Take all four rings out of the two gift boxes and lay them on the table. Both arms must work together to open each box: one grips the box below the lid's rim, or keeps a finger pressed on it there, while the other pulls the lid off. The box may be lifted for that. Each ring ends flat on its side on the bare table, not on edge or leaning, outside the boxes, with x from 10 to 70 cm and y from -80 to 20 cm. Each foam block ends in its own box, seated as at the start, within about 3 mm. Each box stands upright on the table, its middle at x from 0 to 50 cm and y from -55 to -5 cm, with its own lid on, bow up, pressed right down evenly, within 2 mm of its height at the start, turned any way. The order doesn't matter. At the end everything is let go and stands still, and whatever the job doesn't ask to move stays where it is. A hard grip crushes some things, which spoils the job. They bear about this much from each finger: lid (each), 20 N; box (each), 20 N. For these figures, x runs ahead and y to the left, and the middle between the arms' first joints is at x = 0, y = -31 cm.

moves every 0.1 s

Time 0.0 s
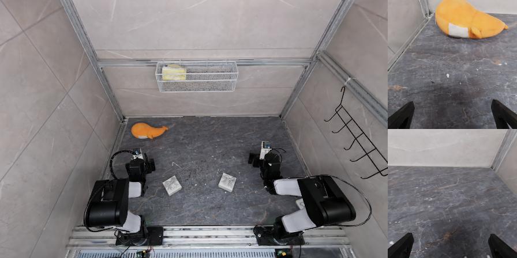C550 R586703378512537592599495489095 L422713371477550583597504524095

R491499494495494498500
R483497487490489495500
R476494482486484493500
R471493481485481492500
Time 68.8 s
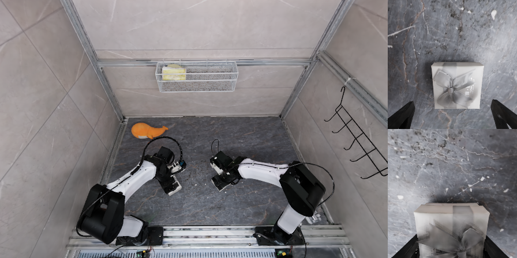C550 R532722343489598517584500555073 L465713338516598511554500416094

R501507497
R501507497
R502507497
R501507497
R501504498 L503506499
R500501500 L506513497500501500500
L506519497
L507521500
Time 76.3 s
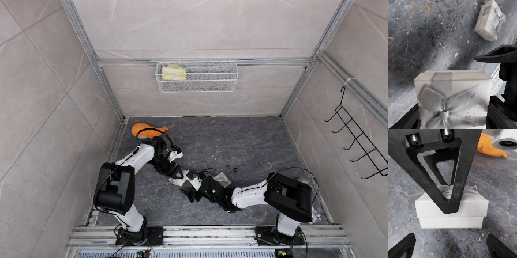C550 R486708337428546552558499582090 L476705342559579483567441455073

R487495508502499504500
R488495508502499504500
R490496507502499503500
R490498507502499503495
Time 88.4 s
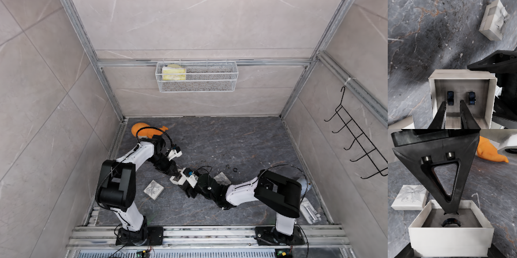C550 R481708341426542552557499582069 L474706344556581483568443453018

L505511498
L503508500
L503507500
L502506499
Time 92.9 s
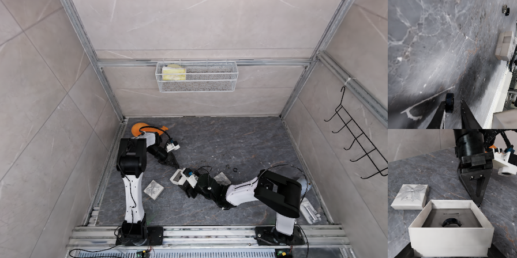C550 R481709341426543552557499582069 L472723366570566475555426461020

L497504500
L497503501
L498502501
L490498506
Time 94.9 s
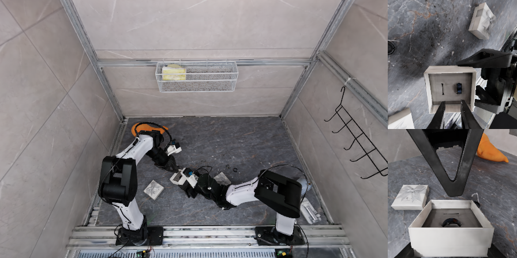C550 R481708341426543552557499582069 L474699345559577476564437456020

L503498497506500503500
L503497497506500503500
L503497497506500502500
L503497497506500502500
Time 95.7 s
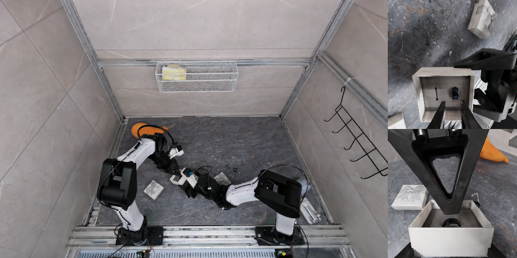C550 R481708341426543552557499582069 L476701342558578477565438456020

L498493502506500502500
L498493502506501502500
L498494501505501502500
L498498501503501502500
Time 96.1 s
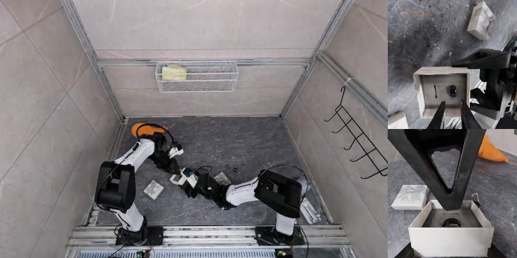C550 R481708341426543552557499582069 L476699343558579480565440453020

hold
hold
hold
hold
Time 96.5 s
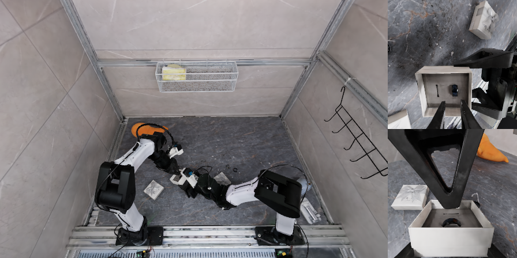C550 R481708341426543552557499582069 L476699343557580480566442453020

hold
L505503498500499499500
L508506497500498499500
L510509495
L508507496500497499500
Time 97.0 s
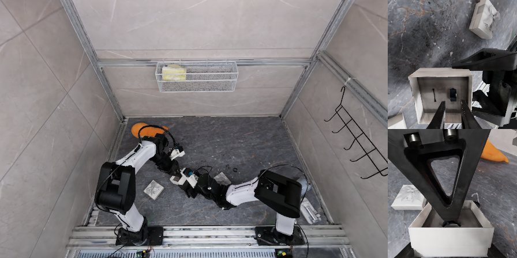C550 R481708341426543552557499582069 L478701341556580480566442453020

L507506499500497499500
L506505499500497499500
L506505499
L505506498
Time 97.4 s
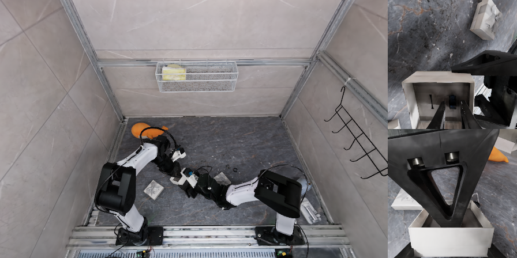C550 R481708341426543552557499582069 L479703341556580481567442454020

L504506499
L502503500
L502501500
hold
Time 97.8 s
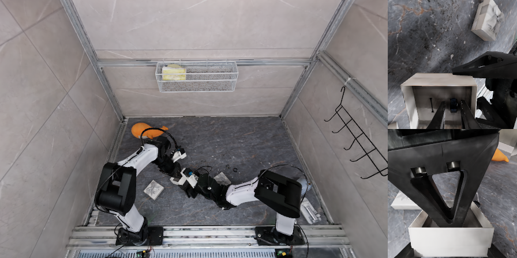C550 R481709340426543552557499582069 L480704341557580482567442454020

hold
hold
L501501498
L501500498
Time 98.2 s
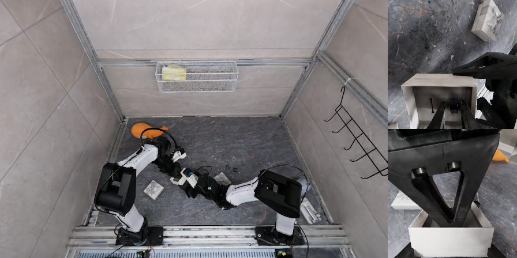C550 R481709340426543552557499582069 L480705341557580483567442454020

hold
hold
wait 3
L501500499500500499495
L501500499500500499495
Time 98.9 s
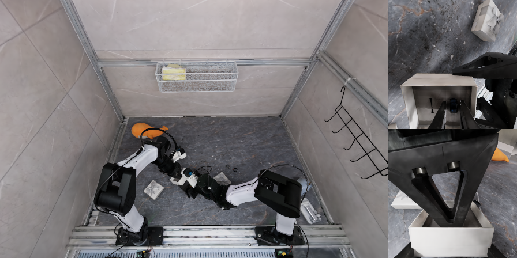C550 R481709340426543552557499582069 L480705341557580482567442454016

L500500499500500499494
R499498501 L500500500500500500495
R499499501 L500500500500500500495
R499498501 L500500500500500500495
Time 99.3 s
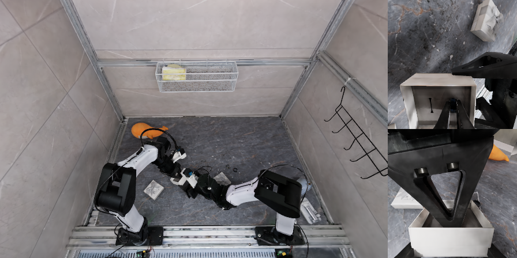C550 R481709340426543552557499582069 L480705340558580482567442454010

R499498501 L500500500500500500495
R499499501 L500499500500500500495
R499498501 L500499500500500500495
R499498501 L500500500500500500495
R499499501 L497495502500500500507
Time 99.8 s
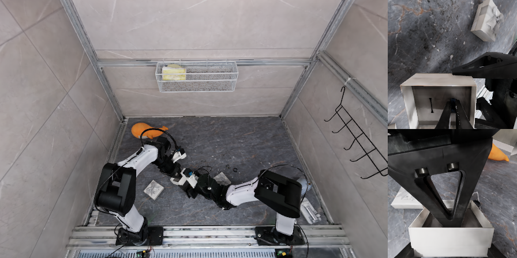C550 R481709340426543552557499582069 L480705341557580483567442454008

R499498501 L494490504
R499499501 L485481511
L477473517
R501503500 L472471522500501499500
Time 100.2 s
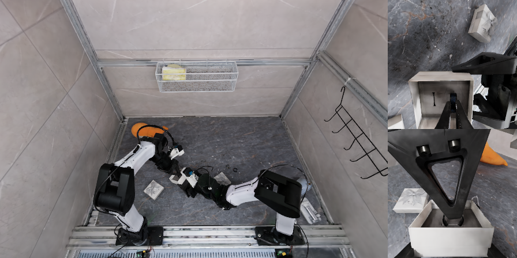C550 R480707341425540553557500582069 L476698344559579484567441454008

R502506499499501497500 L468488525499501499500
R502507499499501497500 L466506523496502499500
R502507499499500497500 L465516523495503499500
R501506499499500497500 L474513517497503499500
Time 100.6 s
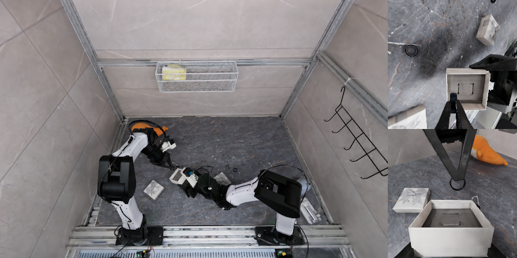C550 R481707341425541553557499582069 L467699352560578482567439458008

R501506499 L480518516498503497500
R501504499 L484525514498503494500
R501503499 L484534518496502493500
R500502499 L491542514495501492500
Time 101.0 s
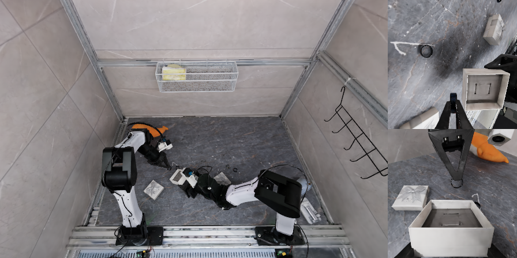C550 R481708340426542552557499582069 L463705355563574478563434460008

L500543510497501491500
L508543507498501490500
L506532504499500492500
L505527502500500495500
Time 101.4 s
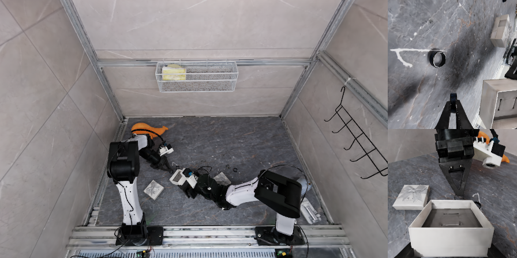C550 R481708340426542552557499582069 L464718356570567474557426464008

L505521501502500497500
L504519501
L501518501
L500515501
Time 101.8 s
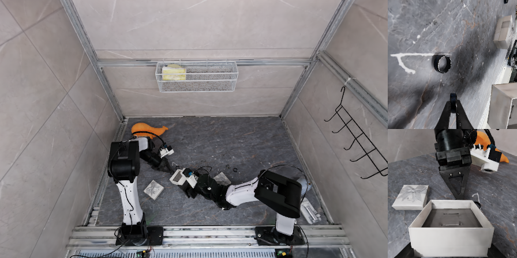C550 R481708340426542552557499582069 L465721356571566476556426463008

L500512501
L500510499498501500514
L499509499498501500512
L499509498498501500507
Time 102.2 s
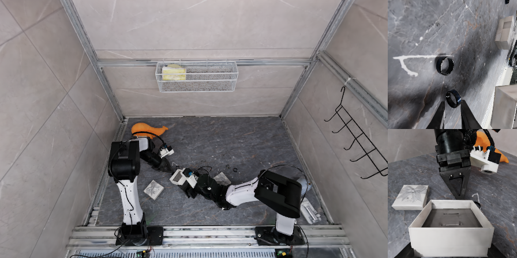C550 R481708340426542552557499582069 L465722357571566477556426462020

L499508499
L499506499
L499503500
L490500507
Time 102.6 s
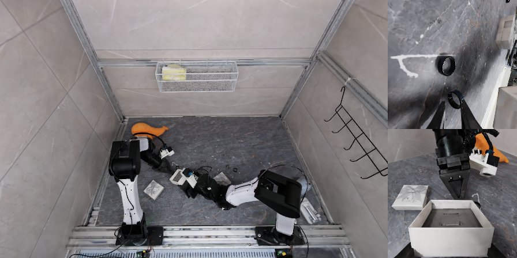C550 R481708340426542552557499582069 L465724356572565475555425463020

L482496512
L475484512505501508507
L468473506508501516507
L475474498507501515500
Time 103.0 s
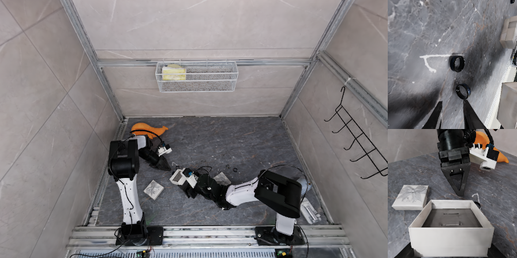C550 R481708340426542552557499582069 L460721360568570477558430459026

L477470489510501518518
L477474479512499520518
R500513500 L475478470513498524527
R500526500499500500500 L473479472516497526517
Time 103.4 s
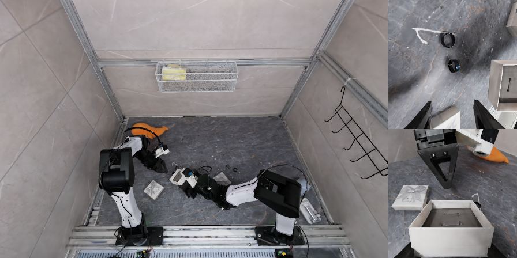C550 R481709340426542552557499582069 L455714352555582485568446451056

R501536500 L472485475518497527519
R502539499 L472491473518497527510
R504526498 L474499471517497526520
R505516497 L475502474516497524515
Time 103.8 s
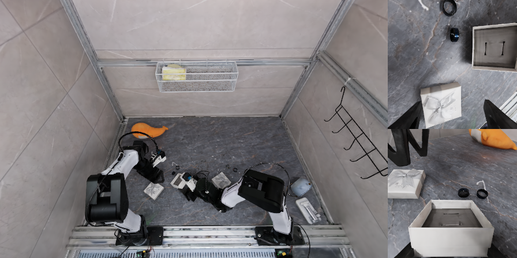C550 R480721341427545552557498582069 L450711342538593498577467444076

R506508497 L477503480514497521508
R506508496 L480507488512497517507
R507510496 L484509494510496514507
R507511496 L486510497509496511500
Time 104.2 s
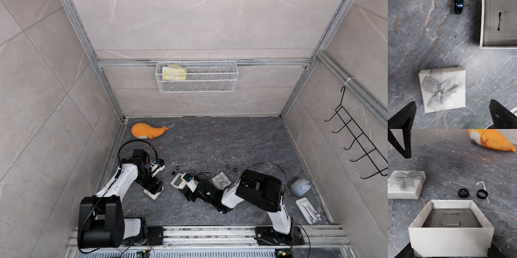C550 R481721340426542552557499582069 L445714333522597506580486442091

R507511496 L488507500509496509500
R507511496 L489504503509497508500
R508511495498500498500 L491503504508497507500
R508512495497500498500 L492503503508497506500
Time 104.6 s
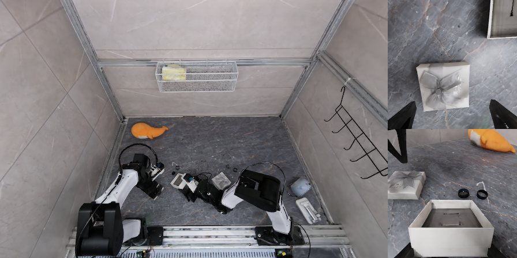C550 R480721340425541553557499582069 L444717331517598509581491442091

R508513495497500498500 L492503502507497506500
R508513495498500498500 L492502502507497506500
R508513495498500498500 L493500505507497505500
R508513495497500497500 L494498506506497504500
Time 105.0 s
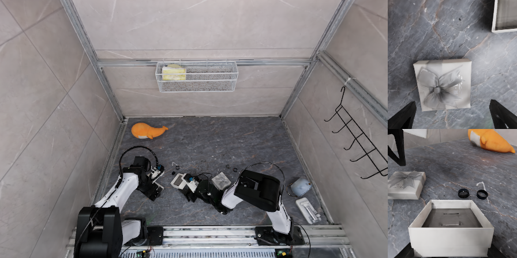C550 R481721340425540553557499582069 L443719329514598511581495441091

R508513495497500497500 L495497506506497503500
R508513495497500497500 L495497507505497503500
R508513495497500497500 L495497506505497503500
R506512496497500497500 L495497506505497503500
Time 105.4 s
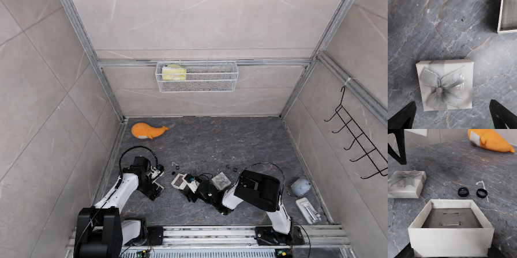C550 R481722340425540553557500582069 L443718330513598513581497442091

R505512497497500497500 L496497505504497502500
R504511498498500496500 L497498503503498502500
R504510498498500496500 L499500502
R504510498498500496500
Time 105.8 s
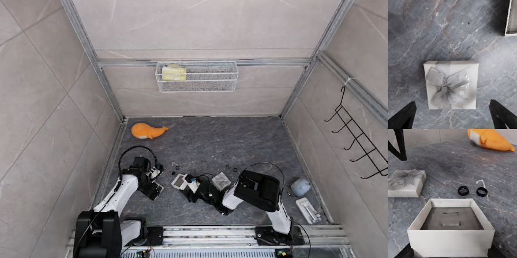C550 R482722340425540553558500582069 L442718331511598516582500443091

R503509498498500496500
R503509498498500497500
R503508499499500497500
R503507499499500497500
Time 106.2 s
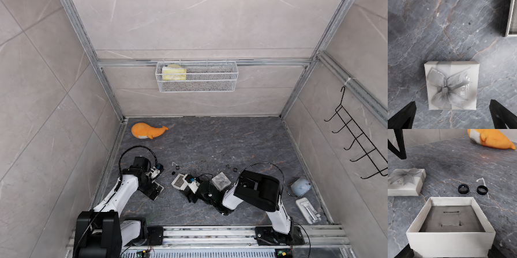C550 R482723339425541552558501582069 L442718331511598517583500444091

R502506499499500497500
R502505499
R501504500
R501502500
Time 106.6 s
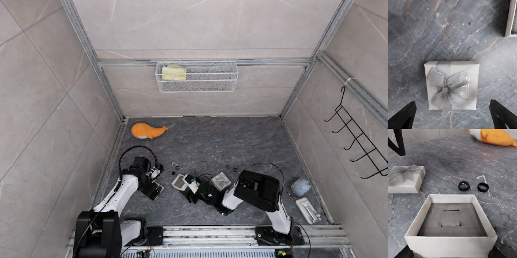C550 R482724339426543552558501582069 L442718331511598517583500444091

hold
hold
R498494502
R498493502502500503500
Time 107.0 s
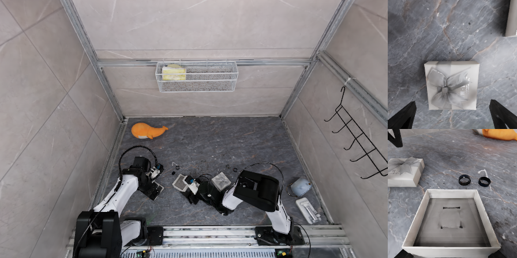C550 R483726339427546551557500582069 L442718331511598517583500444091

R498493502502500503500
R497492502502500503500
R497492502502500503500
R497492502502500503500
R497492502502500503500 L510499510499501499495
R497492502502500503500 L520498521499501499495
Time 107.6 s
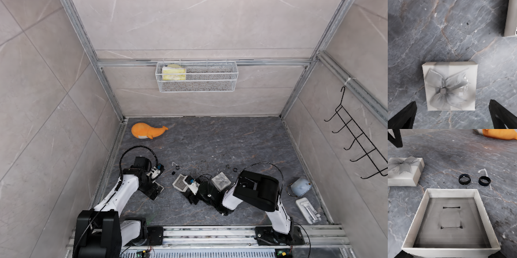C550 R483726338427546551557500582069 L443719331511598514582499442088

R497492502502500503500 L526497530500501499494
R497492502501500503500 L528493540503499500494
R497493502 L528492543504497500494
R497493502 L527493541504497500494
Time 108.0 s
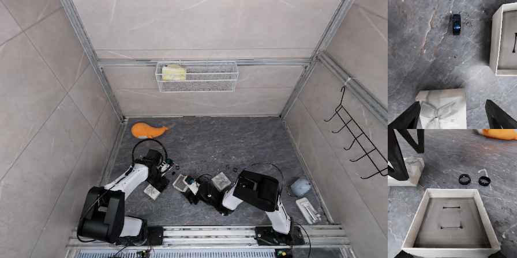C550 R483726338427545551557499582069 L453718340512598513579498439079

R497493502 L527494541503496500494
R497494501 L526494539503497500494
R498495501 L525494537503497500494
R498496500 L517495528503497500494
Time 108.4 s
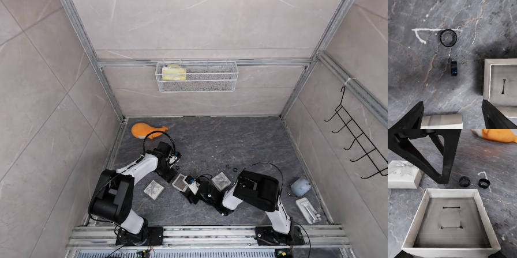C550 R483725339427544552557500582069 L462718350513598514579498439071

R498497500 L513502520502497501494
R498497500 L511507515501498501494
R499497500 L512510513501498501494
R499498500 L511508514502498500494
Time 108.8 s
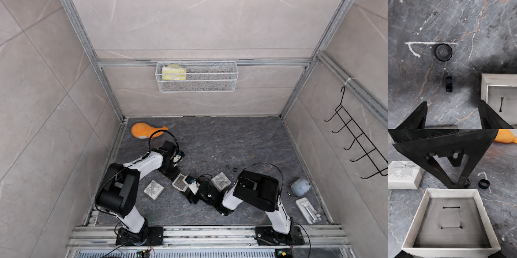C550 R483725339426544552557500582069 L465720352512599512579498439063

R499498500 L509504515503498500494
R499498501 L507503514503498500494
R499498501 L504505512503499500494
R499498500 L502506510503499500494
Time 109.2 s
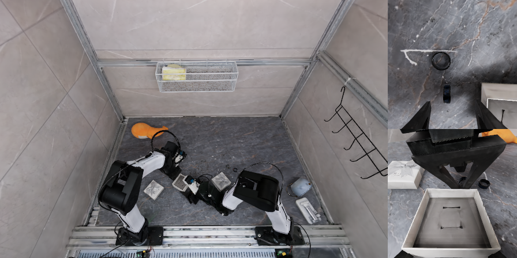C550 R483725339427544552557500582069 L467723354512598514580499440053

R499497500 L501507509502499500494
R499498501 L500508506501499500494
R499498501 L499509504500499501494
R499498500 L498507502500499501494
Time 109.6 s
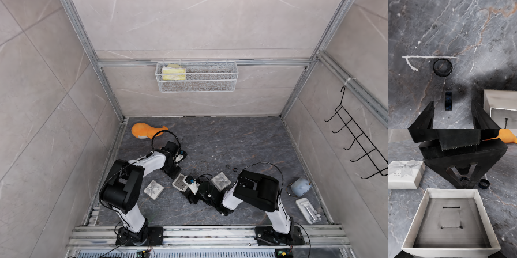C550 R483725339427544552557500582069 L468724355512598515580499440045

R499498500 L498505502500499501494
R499498501 L498504502500499501494
R499498501 L498504502500499501494
R499498500 L498504502500499501494
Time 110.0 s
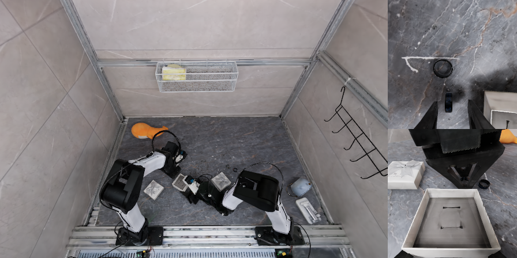C550 R483725339426544552557500582069 L468724355513598516580499440036

R499498500 L498504501500499501494
L498503501500499501494
L499501500500499500495
hold
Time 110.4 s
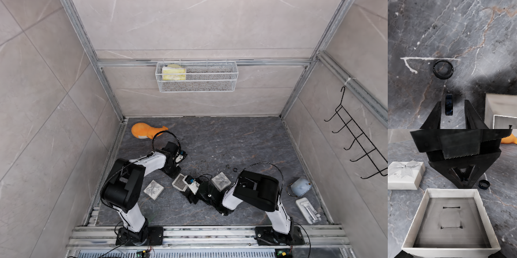C550 R483725339426544552557500582069 L468725355512598515580499440029

hold
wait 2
L498500501500500500495
L496500503500500500495
L497500503500500500494
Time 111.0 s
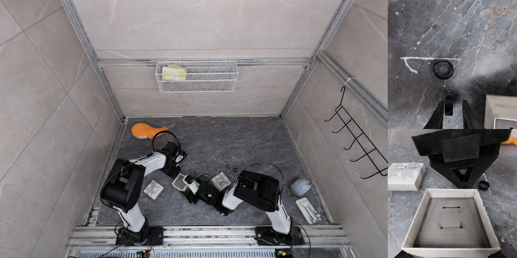C550 R483725339426543552557500582069 L468725355512598515580499440023

L498500503500500500494
L498499502500500500494
L498499503500500500494
L498499503500501500494
